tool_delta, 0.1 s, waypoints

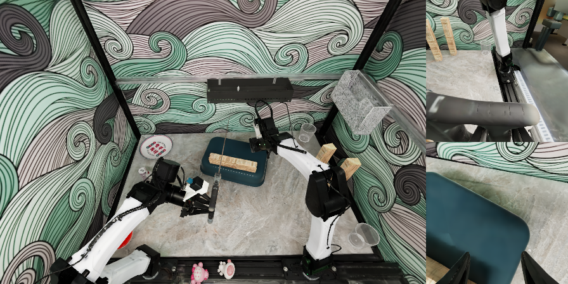R 195 728 636, -11 77 63, 98 -3 20, 60. L -26 621 273, 93 30 -20, -17 -11 -98, 27. Camera 897, -2 74 67, 100 3 0

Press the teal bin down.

R485508440503502493499 L472504510496480512473
